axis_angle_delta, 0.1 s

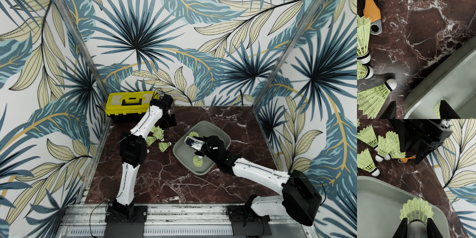R 329 -38 184, 76 50 -42, 64 -44 63, 23. L 441 87 135, 9 -30 -95, 14 -94 32, 47. Camera -88 63 897, 62 -2 -79, -1 -100 2

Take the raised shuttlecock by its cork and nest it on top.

right position: -2.6 -2.3 0.4; rotation: -0.03 1.00 0.00 14.9; gripper: 1.7
left position: 4.2 2.2 -1.6; rotation: 0.78 -0.62 0.08 14.5; gripper: 4.6
